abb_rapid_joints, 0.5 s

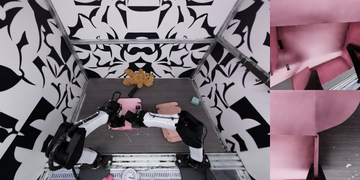R joints 62 117 80 -43 19 58, 247 33 28, 36 -1 -93, 3 -100 3, 6. L joints -22 86 43 -34 23 -25, 225 143 41, 2 -44 -90, 1 -90 44, 0. Camera -48 65 802, 62 -1 -78, -1 -100 0
T_ROB_R: MoveAbsJ [61.6,117.0,80.1,-42.7,19.2,57.6], vmax, fine, tool0;
T_ROB_R: g_MoveTo 6.1;
T_ROB_L: MoveAbsJ [-22.2,85.7,43.2,-34.5,23.1,-24.5], vmax, fine, tool0;
T_ROB_L: g_MoveTo 0.0;

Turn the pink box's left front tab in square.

T_ROB_R: g_MoveTo 5.8;
T_ROB_L: MoveAbsJ [-26.4,87.1,44.5,-32.6,21.8,-28.8], vmax, fine, tool0;
